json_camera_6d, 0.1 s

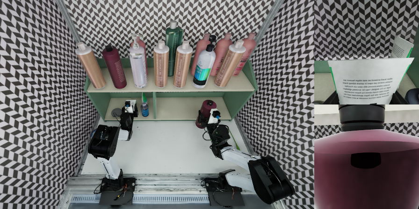R 307 45 809, -10 -82 56, 100 -8 5, 77. L -185 1 930, -1 -77 64, 100 0 1, 59. Camera 899, -1 -63 -78
{"right": {"position": [0.307, 0.045, 0.809], "rotation": [-0.005, -0.561, -0.828, 0.995, -0.083, 0.051], "gripper": 0.077}, "left": {"position": [-0.185, 0.001, 0.930], "rotation": [0.006, -0.641, -0.768, 1.000, 0.000, 0.009], "gripper": 0.059}}

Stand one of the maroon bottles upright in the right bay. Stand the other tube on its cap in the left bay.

{"right": {"position": [0.302, 0.048, 0.815], "rotation": [0.002, -0.547, -0.837, 0.996, -0.072, 0.050], "gripper": 0.037}, "left": {"position": [-0.185, 0.004, 0.940], "rotation": [0.010, -0.633, -0.774, 1.000, 0.007, 0.007], "gripper": 0.020}}
